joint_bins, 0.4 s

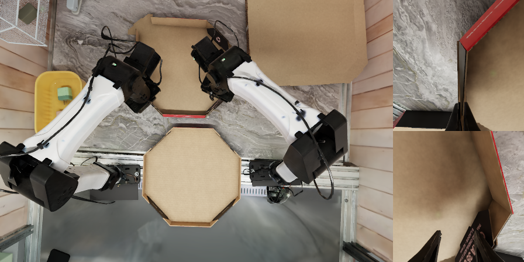R joints 38 111 85 -64 1 65, 285 -86 67, -1 -1 -100, -46 -89 1, 44. L joints -30 99 74 -67 1 -73, 260 150 83, -4 1 -100, 68 -73 -3, 5. Camera 139 -13 739, 2 0 -100, -3 -100 0

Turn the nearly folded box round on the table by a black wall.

128 132 116 144 129 147 122 128 128 129 126 127 129 0
